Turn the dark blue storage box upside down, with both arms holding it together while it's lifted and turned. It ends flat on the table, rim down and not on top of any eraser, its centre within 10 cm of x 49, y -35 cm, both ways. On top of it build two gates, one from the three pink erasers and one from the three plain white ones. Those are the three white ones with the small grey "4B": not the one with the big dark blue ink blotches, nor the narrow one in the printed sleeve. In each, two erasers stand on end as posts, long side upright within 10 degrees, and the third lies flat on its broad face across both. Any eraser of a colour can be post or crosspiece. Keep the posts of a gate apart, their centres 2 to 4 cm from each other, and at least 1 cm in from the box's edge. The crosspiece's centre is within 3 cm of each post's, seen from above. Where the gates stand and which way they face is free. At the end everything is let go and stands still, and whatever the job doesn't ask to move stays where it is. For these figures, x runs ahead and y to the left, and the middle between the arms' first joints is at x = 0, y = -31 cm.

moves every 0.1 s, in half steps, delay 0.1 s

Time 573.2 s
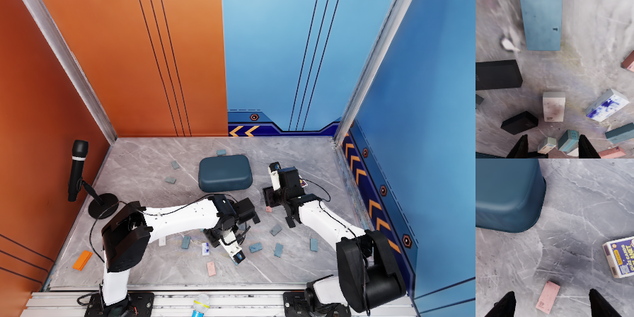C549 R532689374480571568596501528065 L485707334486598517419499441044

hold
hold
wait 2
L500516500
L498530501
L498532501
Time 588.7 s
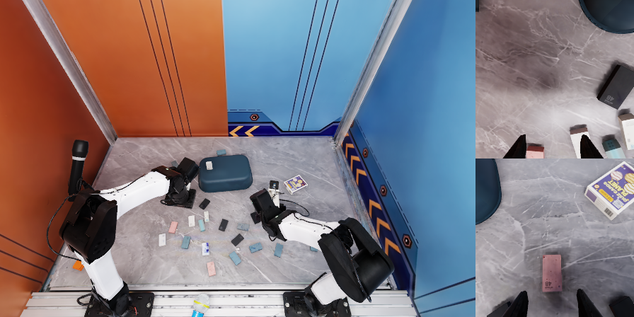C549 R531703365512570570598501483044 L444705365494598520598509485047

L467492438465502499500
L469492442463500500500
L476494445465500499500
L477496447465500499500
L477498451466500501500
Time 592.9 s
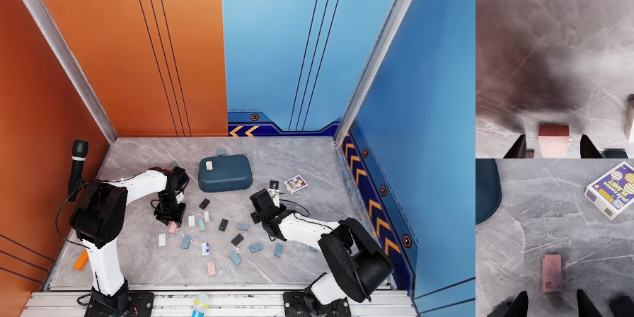C549 R531703365512570570598501483044 L435717349496598479599501485047

L499510498
L498510497
L498510497
L498508497
L500504500
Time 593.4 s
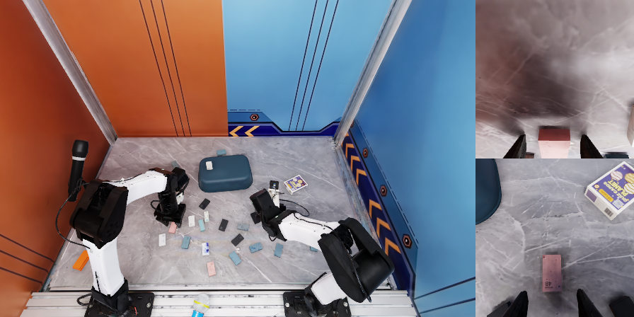C549 R531703365512570570598501483044 L435718348496598479599501485047

hold
hold
hold
L500502500500500500466
L500502500500500500466
L500502500501500502482
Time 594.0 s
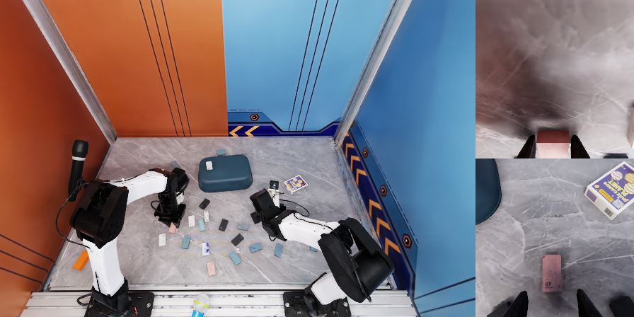C549 R531703365512570570598501483044 L435718348497598479599500485022

L500500500499500503491
L500500500499500503492
L500500500500500500492
L502484499
L502466499
L511450512517500497490
L523436528534502495490
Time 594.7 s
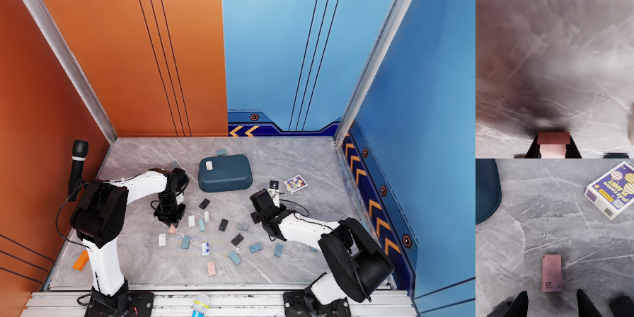C549 R531703365512570570598501483044 L435717348497598478599500485020

L534426543550502490490
L543426552558504488490
L549436558559502487490
L552444563561500486490
L557448569563500485490
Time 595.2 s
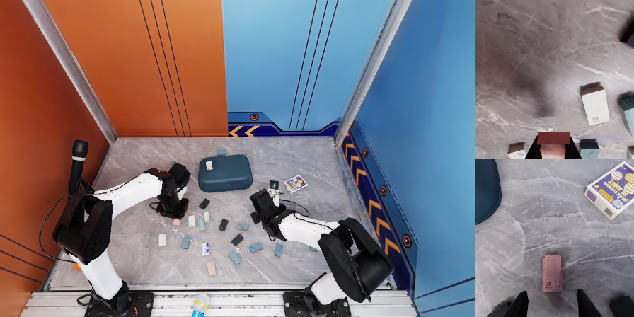C549 R531703365512570570598501483044 L442708355503600506598499482020

L560442574566500483490
L566438580568498482504
L568434583570498481500
L571430584572498480490
L571424584573498479490
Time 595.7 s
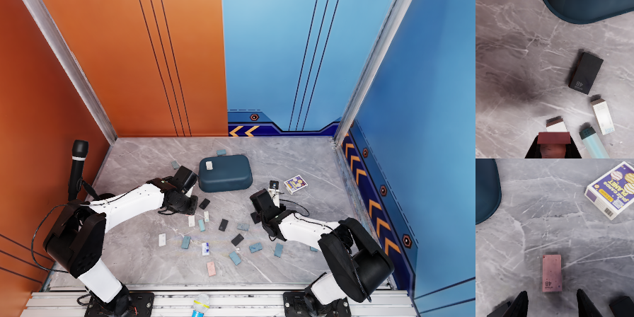C549 R531703365512570570598501483044 L453704364510593536598498479021

L572418586575498478490
L575410588576496476490
L576402590578496475490
L576402590578496475490
L575406591574496476490
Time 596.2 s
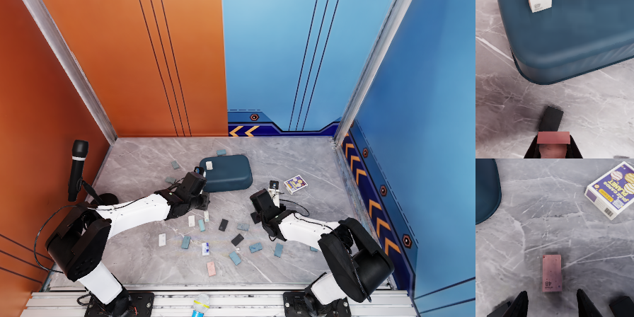C549 R531703365512570570598501483044 L466696375519573566597496477022

L571412589572496477490
L552420567557496484490
L550410568557496484490
L552402572560494484490
L546410566554494486490
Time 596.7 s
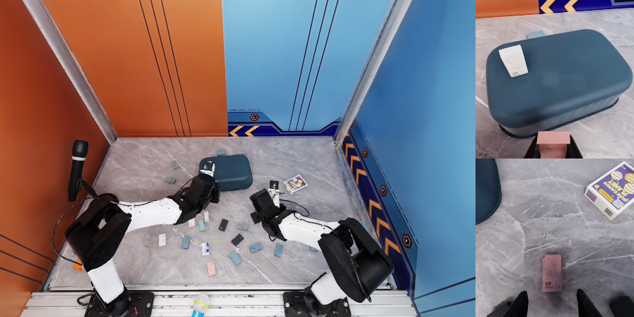C549 R531703365512570570598501483044 L476692387521551583597497477022

L550406573552494487490
L552398579550492488490
L546402573546492488490
L539420565539492492490
L532440556533492493490
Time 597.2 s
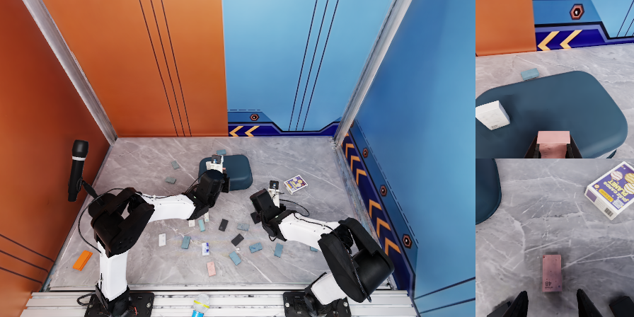C549 R531703365512570570598501483044 L483687398519534592598499479021

L531450554529494495490
L526452545527494494490
L520454535524494493490
L515450531522494494490
L516452528519496494490
